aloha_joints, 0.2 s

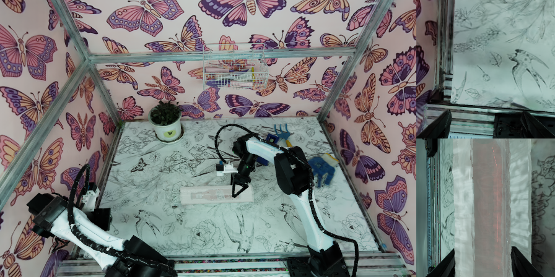R joints 28 141 111 -88 -41 -63, 282 -33 38, -61 43 -66, 73 0 -68, 56. L joints 62 62 58 -76 15 55, 130 446 166, 33 3 -94, 8 -100 0, 79. Camera -121 65 889, 64 0 -77, -2 -100 -2
[1.074, 1.081, 1.020, -1.325, 0.269, 0.967, 0.87, 0.486, 2.465, 1.946, -1.529, -0.712, -1.094, 0.61]

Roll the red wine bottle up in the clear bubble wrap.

[1.074, 1.081, 1.020, -1.325, 0.269, 0.967, 0.88, 0.484, 2.458, 1.939, -1.534, -0.709, -1.096, 0.78]
